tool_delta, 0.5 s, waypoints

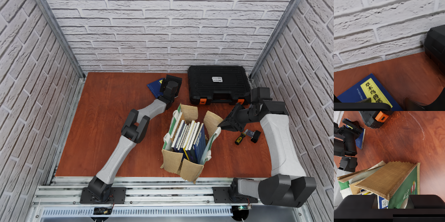R 243 696 364, -46 83 33, 68 56 -47, 11. L 26 911 764, 6 29 95, 97 20 -12, 66. Camera 928, 1 84 54, 100 -1 0

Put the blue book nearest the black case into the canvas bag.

R501501501499500503489 L480477464499487508501
